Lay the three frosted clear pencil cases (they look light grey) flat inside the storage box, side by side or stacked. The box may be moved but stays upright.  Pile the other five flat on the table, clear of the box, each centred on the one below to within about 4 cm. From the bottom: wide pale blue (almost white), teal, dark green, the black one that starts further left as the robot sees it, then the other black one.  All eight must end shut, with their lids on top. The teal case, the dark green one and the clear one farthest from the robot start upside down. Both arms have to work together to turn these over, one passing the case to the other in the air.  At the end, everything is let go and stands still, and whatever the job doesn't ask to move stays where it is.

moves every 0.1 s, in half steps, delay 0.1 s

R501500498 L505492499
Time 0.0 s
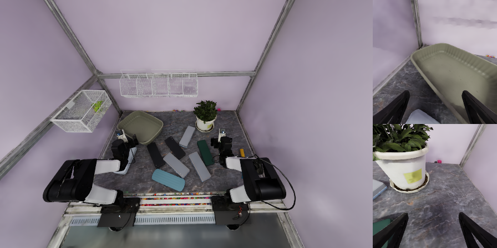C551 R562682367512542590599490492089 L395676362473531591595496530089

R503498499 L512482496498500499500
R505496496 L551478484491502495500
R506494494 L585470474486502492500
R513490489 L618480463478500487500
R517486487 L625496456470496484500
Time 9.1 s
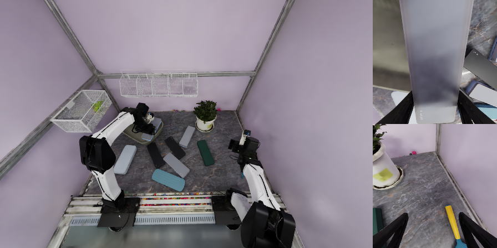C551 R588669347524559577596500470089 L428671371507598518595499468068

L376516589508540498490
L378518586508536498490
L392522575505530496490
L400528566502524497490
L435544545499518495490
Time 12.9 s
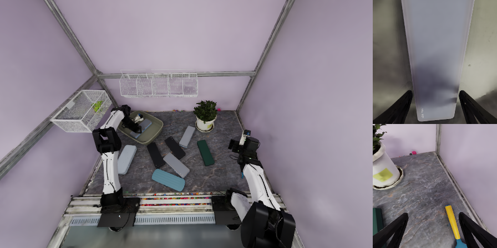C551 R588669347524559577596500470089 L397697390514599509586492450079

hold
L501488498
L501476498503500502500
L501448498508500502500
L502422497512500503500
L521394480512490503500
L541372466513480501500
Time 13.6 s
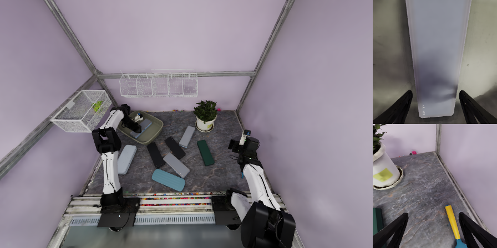C551 R588669347524559577596500470089 L397693390514598511586493450079

L578380440507462500500
L606400424503448499500
L626432410497440498500
L626452410494432499500
L616464411494426499500
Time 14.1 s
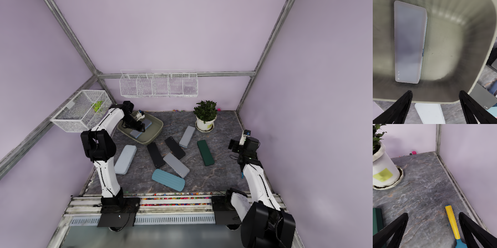C551 R588669347524559577596500470089 L417676374513598512595490471079

L609470412493422500500
L609474409495422501500
L610478407495422501500
L609482404495422501500
L607486403493422500500
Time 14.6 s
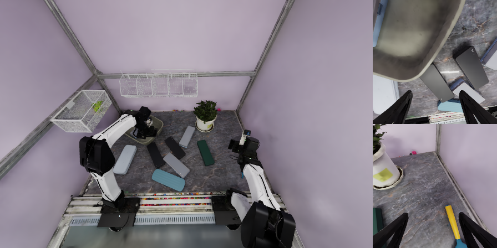C551 R588669347524559577596500470089 L444673355511599507599488509079

L604492401493422500500
L602496400492422502500
L602500400493424503500
L602504400493424503500
L599512398493426503500
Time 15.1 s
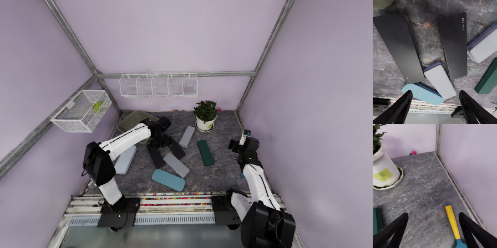C551 R588669347524559577596500470089 L470674334510599502589490544079

L597518402495428504500
L584534415494434506500
L571552428496440507500
L539558458498452508500
L514554480500466507500
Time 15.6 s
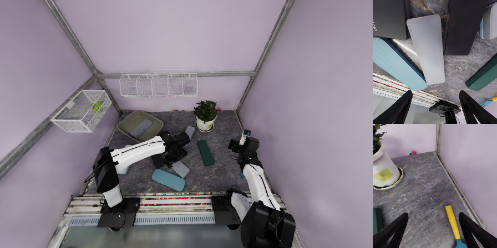C551 R588669347524559577596500470089 L490679316511599499572492569079

L495536497502476508500
L489522503505484508500
L487516502504490509500
L484514500504494509500
L481514500503494511500
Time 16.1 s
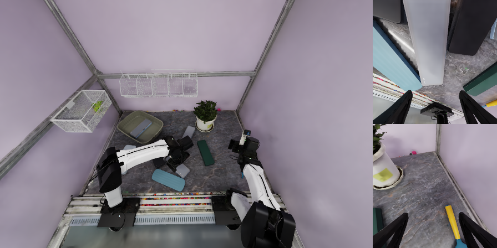C551 R588669347524559577596500470089 L492681316512599500566492575079

L482514499503496511500
L482514499504496509500
L485510498502498508500
L491506499
hold
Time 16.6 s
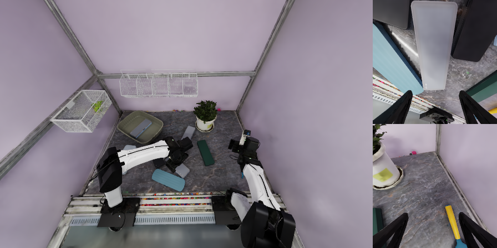C551 R588669347524559577596500470089 L489684316508600502564494576079

hold
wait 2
L500514500496502502500
L498530499494502506500
L498552499491502511500
L498564499489504514500
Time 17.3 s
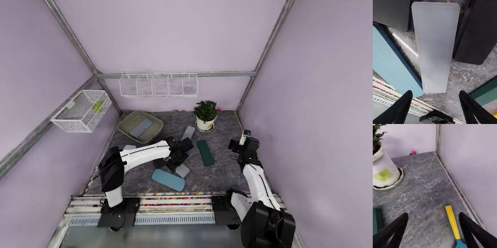C551 R588669347524559577596500470089 L489688316504600500565498576079

L500562500490504513500
L505554503491502511500
L510530506495502504500
L505526503495504504500
L503514502
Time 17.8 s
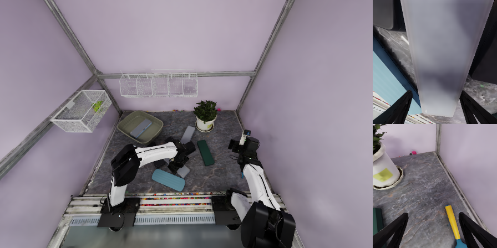C551 R588669347524559577596500470089 L488699315494600493564509576079

L507498504
L507494504
L507494504
L507494504
L507494504
L508494502
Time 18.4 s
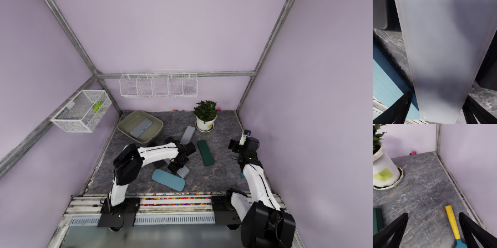C551 R588669347524559577596500470089 L488699315494600493565510575079

L508494502
L506496501
L504498500
L501498498
hold
